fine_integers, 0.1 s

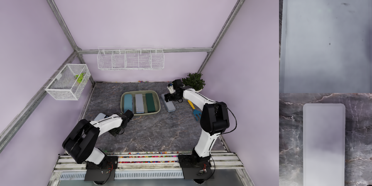R 456 -224 89, 39 8 -92, 20 -98 0, 89. L 231 249 27, 22 45 -87, 88 -47 -2, 89. Camera -53 57 795, 63 0 -77, -1 -100 -1
45584,-22425,8925,-30186,-3062,-6330,8882,23111,24905,2683,-23964,-14362,-6248,8856

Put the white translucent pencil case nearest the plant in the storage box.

45714,-22485,7651,-30220,-3042,-6289,8918,23111,24905,2683,-23967,-14364,-6241,8940
